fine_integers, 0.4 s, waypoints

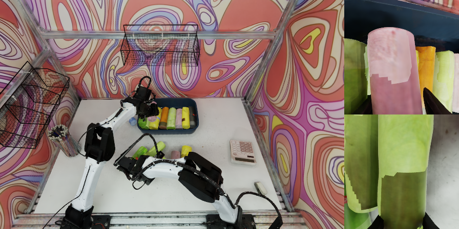R 224 62 27, 41 0 -91, -62 -73 -28, 38. L 558 50 74, 46 -28 -84, -2 -95 31, 59. Camera -119 -61 885, 63 0 -77, -1 -100 0
22353,6176,2711,-27277,10731,-5798,3805,55799,4986,7363,27467,861,6718,5879

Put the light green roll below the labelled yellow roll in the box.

21566,2881,8990,-28673,9306,-5106,0,51113,7582,12230,27976,950,6319,6010
